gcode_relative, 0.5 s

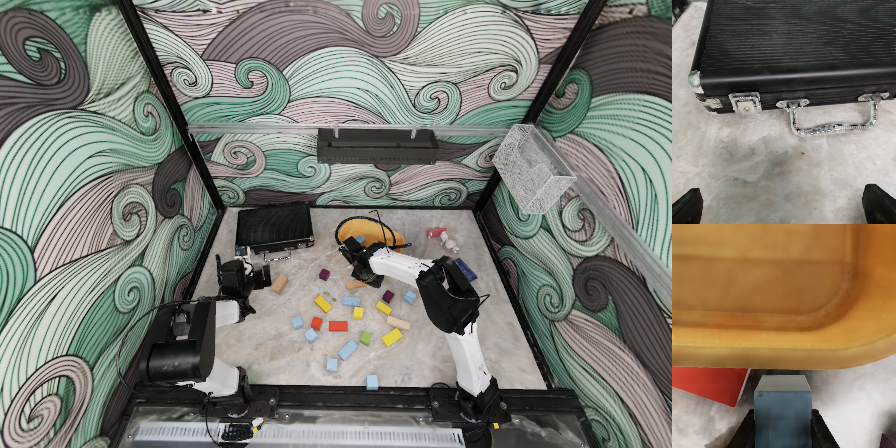R 380 -70 29, 36 -19 -91, -45 -89 1, 28. L 377 335 78, 85 4 -53, 8 -100 5, 93. Camera -116 45 886, 66 1 -76, 2 -100 0

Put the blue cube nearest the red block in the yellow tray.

T1 G91 G1 X6.1 Y-2.0 Z93.9 A0.2 B-0.3 C-0.2 S0.0
